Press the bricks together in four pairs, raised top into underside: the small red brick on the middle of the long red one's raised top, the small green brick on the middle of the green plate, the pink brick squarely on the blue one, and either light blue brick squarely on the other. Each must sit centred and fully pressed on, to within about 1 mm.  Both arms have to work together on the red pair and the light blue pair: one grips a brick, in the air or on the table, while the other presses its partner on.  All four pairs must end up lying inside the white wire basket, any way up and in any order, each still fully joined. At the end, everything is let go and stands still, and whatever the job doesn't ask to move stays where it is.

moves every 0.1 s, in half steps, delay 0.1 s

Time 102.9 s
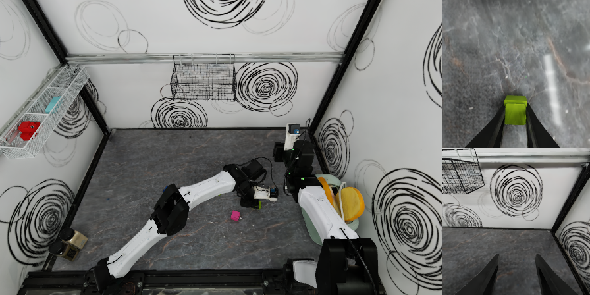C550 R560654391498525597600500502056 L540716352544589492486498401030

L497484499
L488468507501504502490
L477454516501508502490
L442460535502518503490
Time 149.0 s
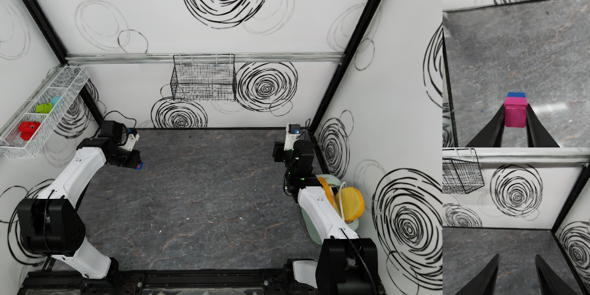C550 R560654391498525597600500502056 L410673381510588546599495490031

L401322483539482495490
L404320472540482497490
L410322456540482501490
L412322443542482503490
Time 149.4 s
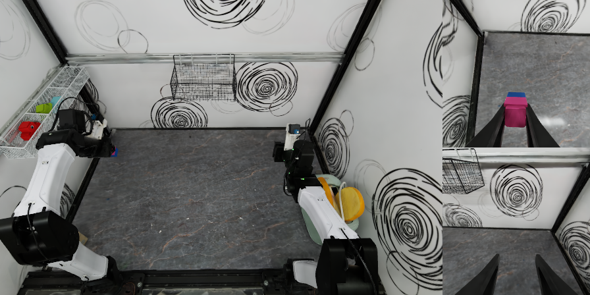C550 R560654391498525597600500502056 L389651377502580560600493506031

L422322428541482506490
L428322419540482509490
L440326408540484513490
L450330397540484516490
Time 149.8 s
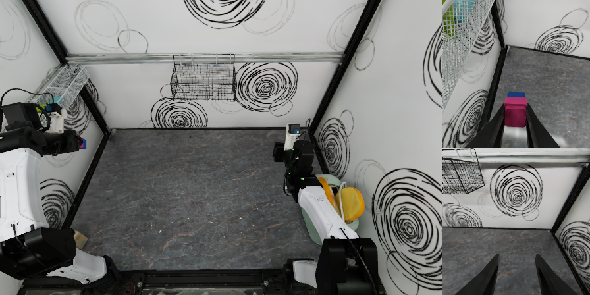C550 R560654391498525597600500502056 L375632368491571570598493519031

L457342397538484517490
L463350403535486519490
L457380437529492517490
L451408464524498516490
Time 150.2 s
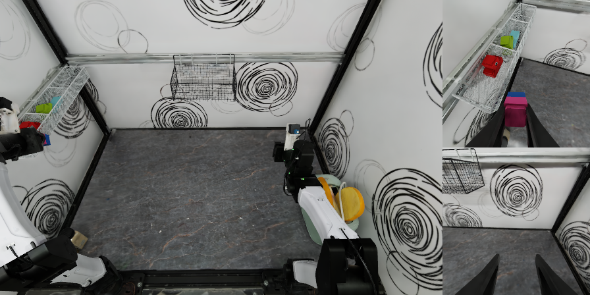C550 R560654391498525597600500502056 L364614353477560577595496532031

L438442505516504511490
L425466531510508508490
L437480538506510506490
L452484533502510508490
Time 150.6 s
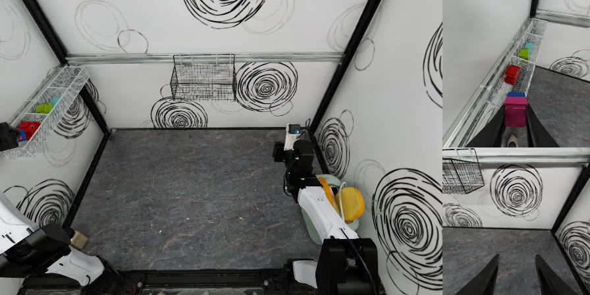C550 R560654391498525597600500502056 L349613357475560576594495534031

L482494520497510507490
L497502514492508507490
L507514508489508504490
L508518505484506505490
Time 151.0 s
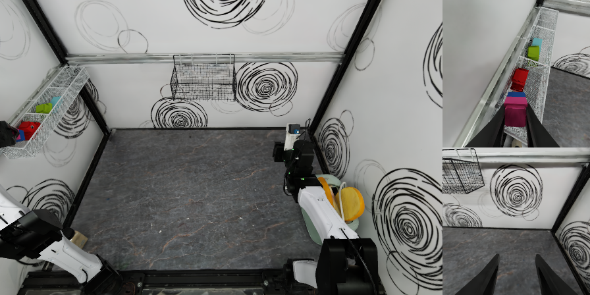C550 R560654391498525597600500502056 L345621361480568571594494532031

L509506507490504506490
L508492502495504510490
L509486495498502508490
L507484491500502507490
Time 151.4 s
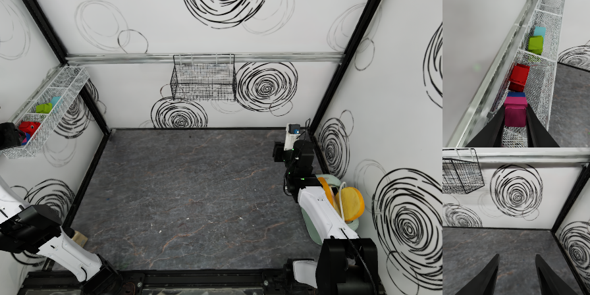C550 R560654391498525597600500502056 L345623363480570568595496531031

L507484491
L508484493
L508484493
L507482491
L507484491
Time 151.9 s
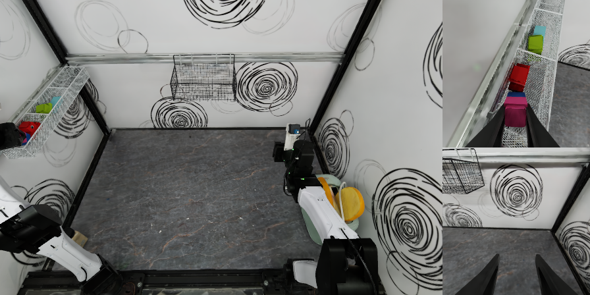C550 R560654391498525597600500502056 L345623363480571568595497531031

L506484494
L502486499
L502486499
L503486501
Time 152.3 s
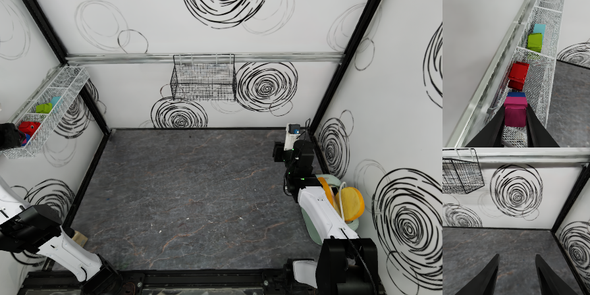C550 R560654391498525597600500502056 L346622362480571567595498531031

L503486501
L501486502
L501486502
L501488502
L501494502
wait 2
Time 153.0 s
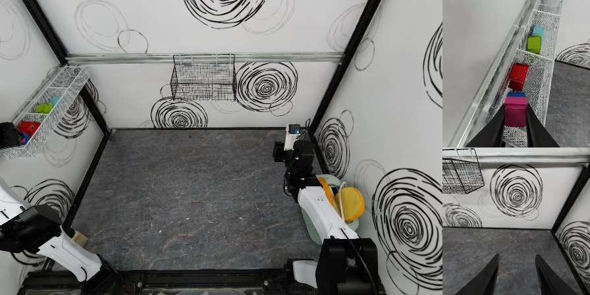C550 R560654391498525597600500502056 L346622362479570568595499531031

L501498502502500499514
L501498502502500499513
L501498502502500499511
hold
hold
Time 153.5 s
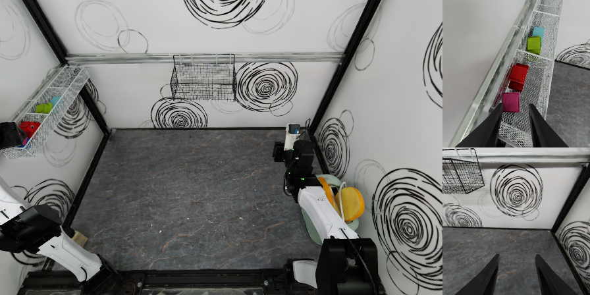C550 R560654391498525597600500502056 L345621362479570568595499531043

hold
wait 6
L501492497503500501500
L501482495507500503500
L502460487516500507500
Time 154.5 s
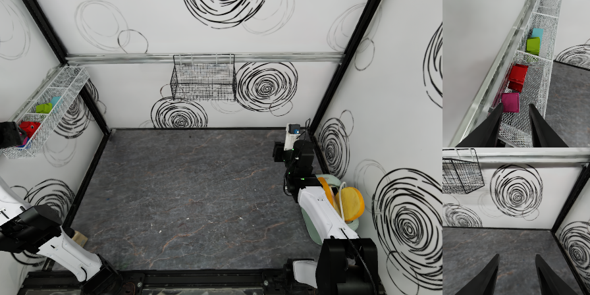C550 R560654391498525597600500502056 L346620362479569570595498530043

L501440483524500509500
L516430488527498510500
L523430496529494510500
L555452514524488509500
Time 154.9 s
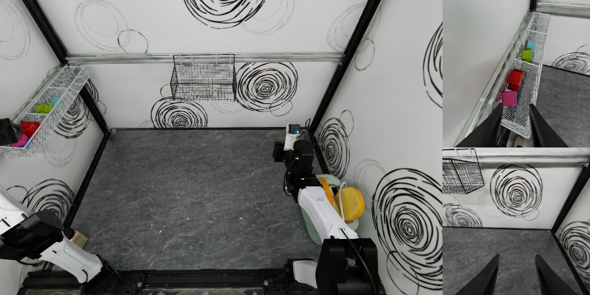C550 R560654391498525597600500502056 L351610359476558578595499531043

L578468528519484508500
L592478533517476509500
L582480528517466509500
L547488516516462507500
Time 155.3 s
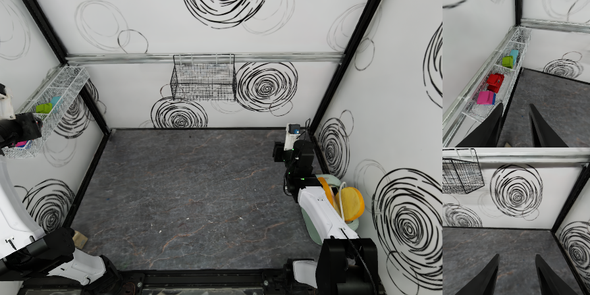C550 R560654391498525597600500502056 L374608364475552582595499530043

L517488509515462505500
L481492504512466504500
L469496502507474503500
L470496504503482505500
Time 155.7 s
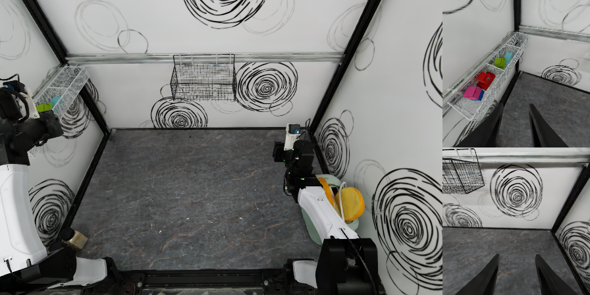C550 R560654391498525597600500502056 L376607364467548581592497539043

L476498503502486503500
L479500503500490504500
L481502504499492503500
L486502504499494503500
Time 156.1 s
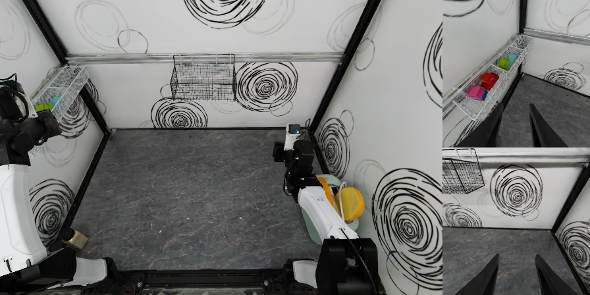C550 R560654391498525597600500502056 L375606364463546581590498543043

L489504504
L493506504
L496506505
L499508505
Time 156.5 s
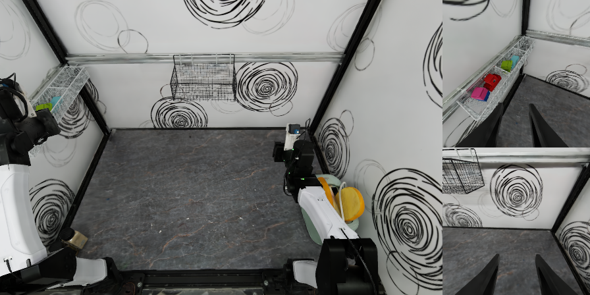C550 R560654391498525597600500502056 L374606365461546580590499544043

L499506503
hold
hold
hold
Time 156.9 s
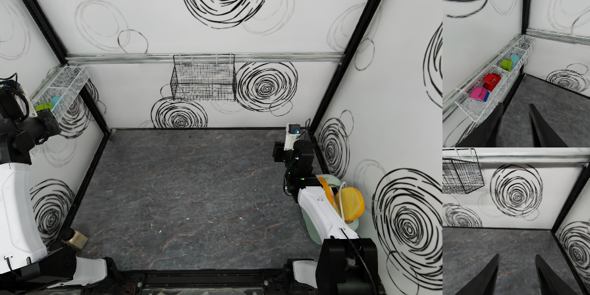C550 R560654391498525597600500502056 L374607365461546580590499544043

hold
hold
hold
hold
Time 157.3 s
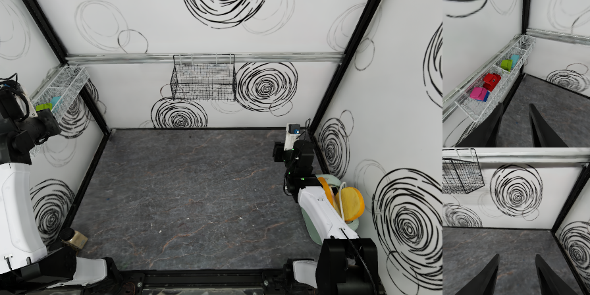C550 R560654391498525597600500502056 L374607365462546580590499544043

hold
hold
hold
hold
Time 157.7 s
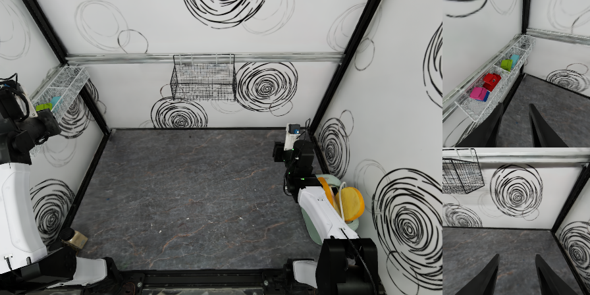C550 R560654391498525597600500502056 L374607365462546580590499544043

hold
hold
hold
hold
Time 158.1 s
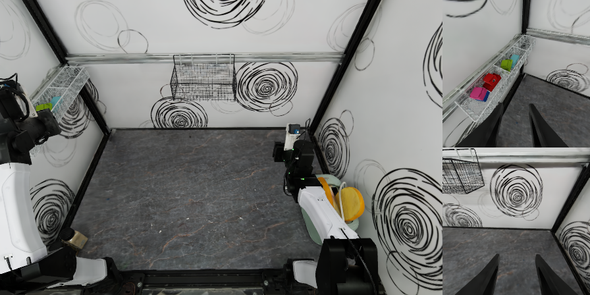C550 R560654391498525597600500502056 L374607365462546580590499544043

done
